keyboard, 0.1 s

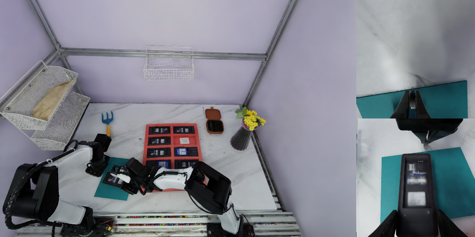R -224 812 289, -67 73 16, 24 1 97, 55. L -369 823 348, -25 97 5, 26 1 96, 9. Camera 862, 3 76 65, 100 -3 0

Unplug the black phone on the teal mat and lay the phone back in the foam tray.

R> d7 r5 w4 q1 x14 L> d7 f1 w6 x9
